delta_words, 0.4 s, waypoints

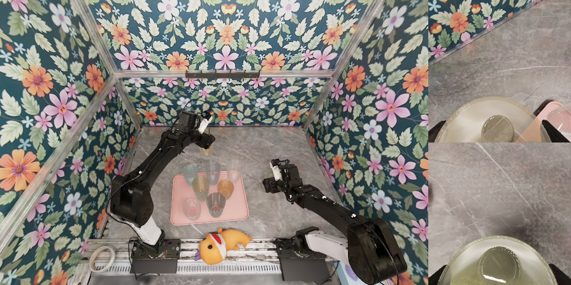R 292 806 409, -16 77 62, 97 0 25, 82. L -38 627 555, 47 64 61, 79 1 -61, 82. Camera 888, 0 78 63, 100 0 0

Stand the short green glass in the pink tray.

R up 17 away 1 tipaway 0 close 5 L left 37 up 10 near 42 tipnear 1 cw 4 close 5
